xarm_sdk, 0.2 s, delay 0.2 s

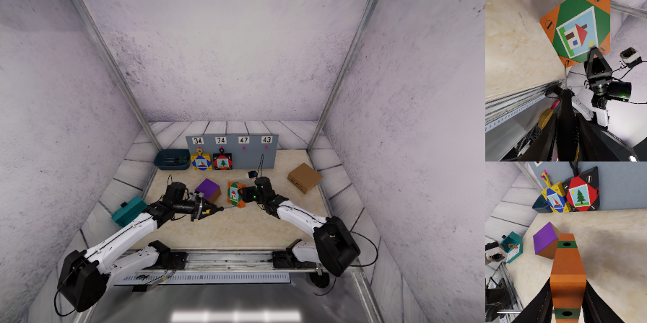R 292 -62 161, 54 66 -52, 43 -75 -50, 30. L 175 72 196, 10 -90 -43, 46 -34 82, 25. Camera -142 -67 893, 66 0 -75, 0 -100 0
right.set_servo_cartesian([291.8, -62.1, 160.9, -136.6, -43.9, -3.2])
right.set_gripper_position(293)
left.set_servo_cartesian([174.7, 72.4, 195.5, 117.7, 22.2, 17.3])
left.set_gripper_position(242)

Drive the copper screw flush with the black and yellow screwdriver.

right.set_servo_cartesian([291.6, -62.0, 160.9, -136.6, -43.8, -3.2])
right.set_gripper_position(0)
left.set_servo_cartesian([180.4, 66.9, 204.7, 117.0, 22.0, 16.6])
left.set_gripper_position(0)
